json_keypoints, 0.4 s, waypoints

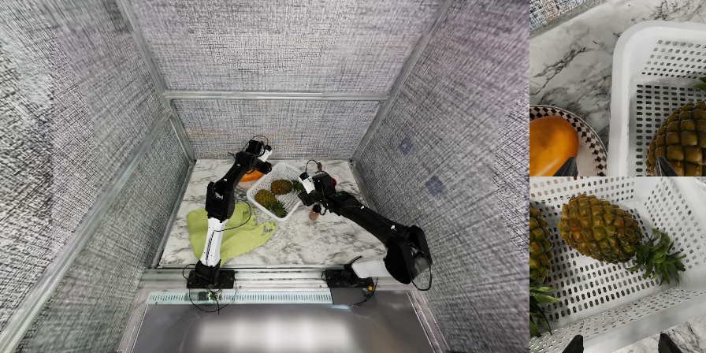R 352 -129 166, 62 31 -72, 51 -86 7, 50. L 538 57 153, 44 -47 -77, -60 -79 14, 52. Camera -132 79 882, 64 -1 -77, -1 -100 1
{"right": {"points": [277.4, -166.2, 252.0, 334.1, -98.7, 163.4, 369.9, -158.4, 168.4]}, "left": {"points": [485.6, 112.7, 244.9, 516.6, 28.5, 157.5, 559.7, 85.2, 147.7]}}

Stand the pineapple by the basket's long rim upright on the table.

{"right": {"points": [287.3, -124.3, 261.9, 317.0, -58.5, 159.8, 361.1, -113.1, 161.6]}, "left": {"points": [485.0, 111.1, 242.6, 512.8, 25.4, 155.6, 557.3, 80.8, 144.9]}}
